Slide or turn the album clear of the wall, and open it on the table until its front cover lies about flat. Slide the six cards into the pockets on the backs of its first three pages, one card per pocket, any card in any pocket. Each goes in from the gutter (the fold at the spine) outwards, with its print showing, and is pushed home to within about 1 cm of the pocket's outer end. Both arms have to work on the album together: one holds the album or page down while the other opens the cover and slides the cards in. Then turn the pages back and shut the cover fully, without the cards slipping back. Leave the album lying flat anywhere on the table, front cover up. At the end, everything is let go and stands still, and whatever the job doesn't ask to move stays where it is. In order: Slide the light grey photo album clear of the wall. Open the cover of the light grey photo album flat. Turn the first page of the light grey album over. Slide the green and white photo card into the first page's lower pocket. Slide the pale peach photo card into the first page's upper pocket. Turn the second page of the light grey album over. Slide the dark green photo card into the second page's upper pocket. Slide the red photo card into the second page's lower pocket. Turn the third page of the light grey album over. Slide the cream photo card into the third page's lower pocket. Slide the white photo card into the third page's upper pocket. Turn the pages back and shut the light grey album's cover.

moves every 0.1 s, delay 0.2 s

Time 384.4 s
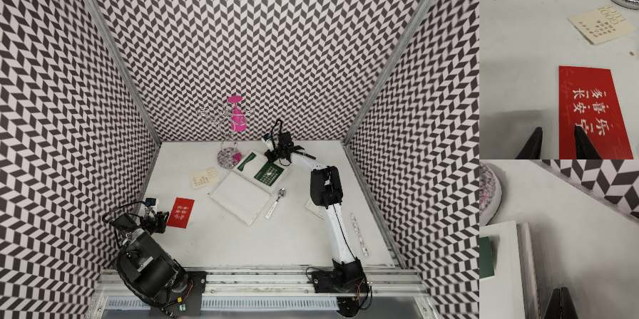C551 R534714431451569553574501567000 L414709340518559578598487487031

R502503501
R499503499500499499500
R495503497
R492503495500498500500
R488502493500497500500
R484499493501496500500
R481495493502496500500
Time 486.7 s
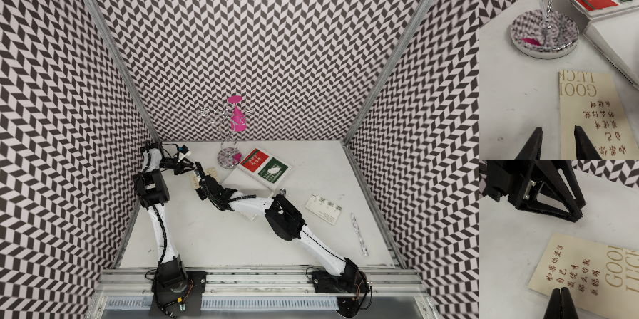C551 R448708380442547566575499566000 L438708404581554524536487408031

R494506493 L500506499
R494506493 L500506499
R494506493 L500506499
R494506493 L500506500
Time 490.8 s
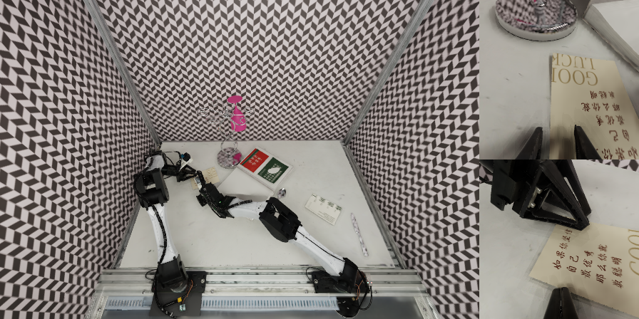C551 R446718378440544567574500567000 L439718401582552524537484408031

R501515497 L497508498500500505500
R501515497 L496508498500500505500
R501515497 L496509497500500506500
R501515497 L497508498500500505500
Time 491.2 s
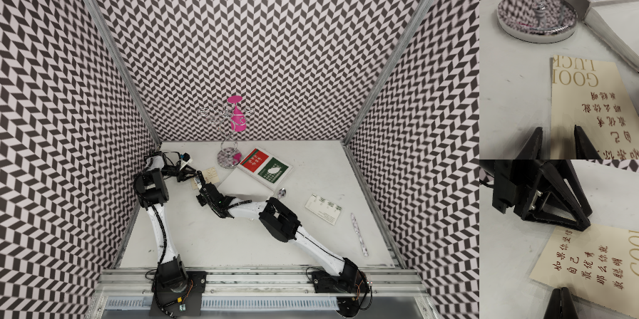C551 R446718378440543567574500567000 L439718401583550525537485408031

R501515496498500497500 L497507498499500505500
R502514496498500497500 L496507499498500504500
R503514496498500496500 L496507498498500504500
R503514496498499496500 L497507498498500503500
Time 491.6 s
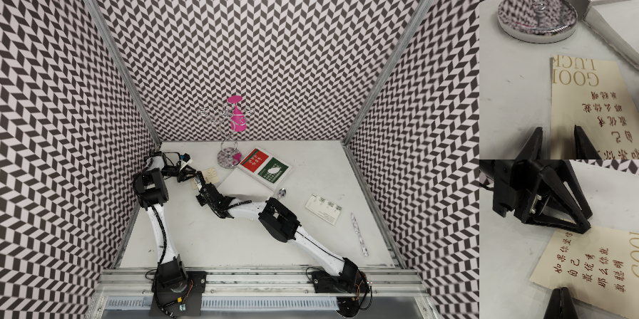C551 R446718378440542568575500566000 L439718401582551526537487408031

R503514496498499496500 L498506498498500503500
R503514496497499497500 L498507498498500503500
R503514496497499497500 L498507498498500503500
R503513496498499497500 L498506498498500502500
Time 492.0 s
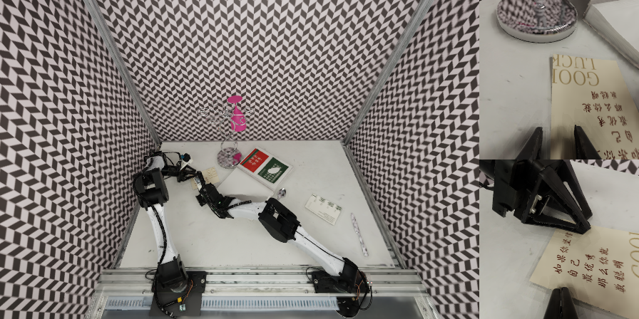C551 R446718378440542568575500566000 L439718401582551525537487408031

R503513496498499496500 L498506498
R503513497498500496500 L498506498
R503512497498500497500 L498506498
R503511497498500497500 L498506498
R503511497498500497500 L498506498
R503511497498500497500 L498506498
R503511497498500497500 L498506498
R503510497498500497500 L498506498
R503510497498500497500 L498507498
R503510497498500497500 L498506498
R503510497498500497500 L498506498
R503510497498500497500 L498506498
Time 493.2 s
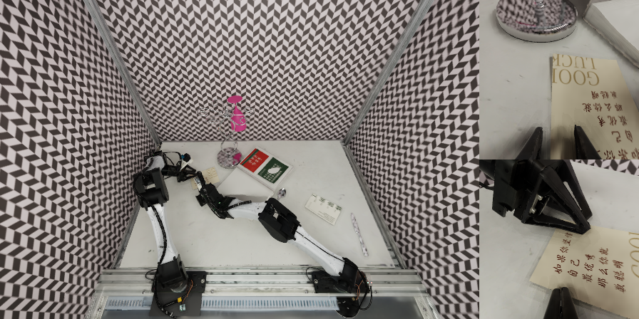C551 R446718378440542568575500566000 L439718401582552525537487408031

R503510497498500497500 L498506498
R503510497498500497500 L498507496
R503510497498500497500 L499508494
R503510497498500497500 L500508491
R503510497498500497500 L501509488
R503510498498500497500 L502508486497500501500
R503510498498500497500 L504508483495500501500
R503510497498499497500 L505507480493500500500
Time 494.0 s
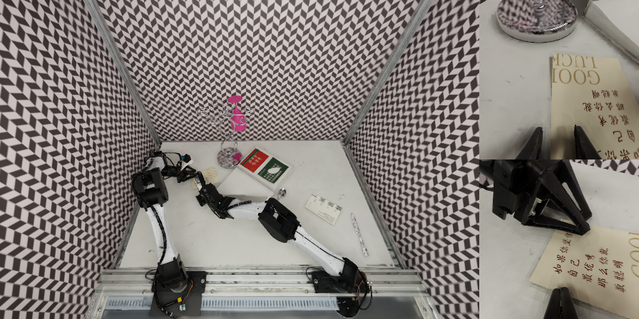C551 R446718378440541568575500566000 L439719401581552528537492407031

R503510497498500497500 L506507479492500499500
R503510498498500497500 L506506480492500498500
R503510497498500497500 L506505482492500497500
R503510497498499497500 L506504483492500497500
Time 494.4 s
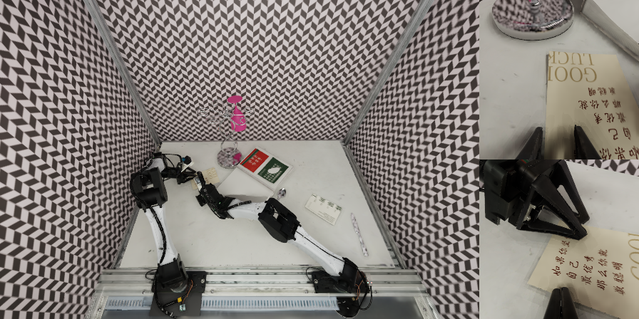C551 R446718378440541568575500566000 L440719398579554529537494407031

R503510498498500497500 L506503484492500497500
R503510498498500497500 L506502484491500496500
R503510498498499496500 L506502485491500496500
R503510497498499496500 L506501485491500496500
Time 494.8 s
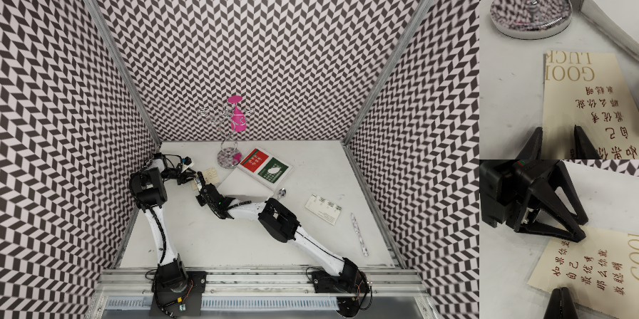C551 R446718378440541568575500566000 L440719398579554529537496407031

R503510498498499497500 L506500486491500496500
R503510498498500497500 L505499487491500496500
R503510498498500497500 L505498487491500496500
R503510498498500497500 L505493488491500496500
R503510498498500497500 L505489488491500496500
R503510498498499496500 L506482487488500495500
R503510498498499497500 L507474485486500493500
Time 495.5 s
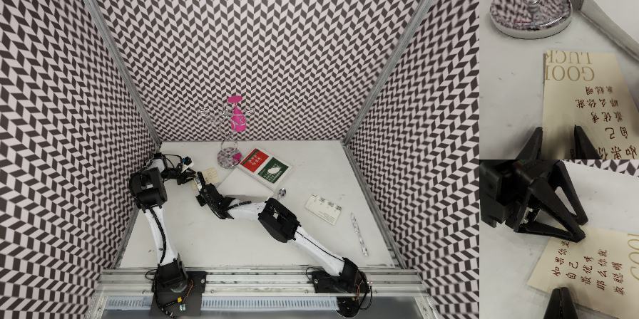C551 R446718378440541569575500566000 L440719397578555529538495407031

R503510498497499497500 L509467484484500490500
R503510498497499497500 L513462482483500486500
R503510498497499497500 L516460480481499483500
R503510498498499497500 L518461477480499481500
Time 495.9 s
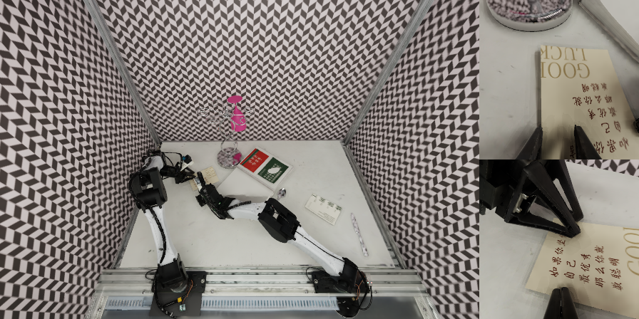C551 R446718378440541569575500566000 L438716396575561524538490408031

R503510498498499496500 L520465474481499481500
R503510498498499496500 L521466472482498482500
R503510498497499497500 L521471472484498482500
R503510499497499497500 L521471471484498483500
